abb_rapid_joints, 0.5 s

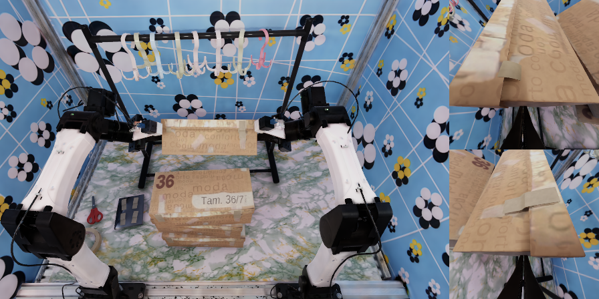R joints 3 99 110 -71 -53 -85, 373 -151 340, 25 81 -53, 91 -1 42, 0. L joints -4 96 106 -65 51 84, 373 145 343, 29 -80 -52, -87 1 -49, 0. Camera -118 -51 879, 64 1 -77, 0 -100 -1
T_ROB_R: MoveAbsJ [3.0,99.2,109.7,-71.4,-53.3,-85.3], vmax, fine, tool0;
T_ROB_R: g_MoveTo 0.0;
T_ROB_L: MoveAbsJ [-4.3,96.2,106.2,-64.6,51.3,83.6], vmax, fine, tool0;
T_ROB_L: g_MoveTo 0.0;

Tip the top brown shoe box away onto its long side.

T_ROB_R: MoveAbsJ [5.2,101.6,98.8,-69.0,-64.5,-86.3], vmax, fine, tool0;
T_ROB_L: MoveAbsJ [-6.9,97.9,95.4,-59.8,60.6,82.3], vmax, fine, tool0;
